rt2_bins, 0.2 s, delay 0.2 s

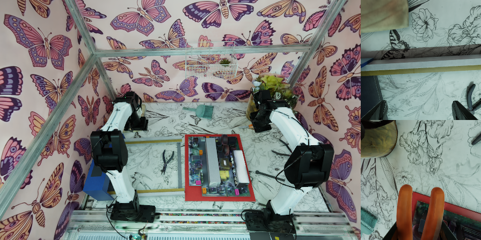R 405 -285 169, 34 -14 -93, -92 -26 -30, 43. L 379 336 132, 13 1 -99, 5 -100 0, 74. Camera -154 45 885, 63 7 -77, 7 -100 -4

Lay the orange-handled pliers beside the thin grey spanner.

0 113 116 127 132 128 113 255 128 128 128 128 128 128 58
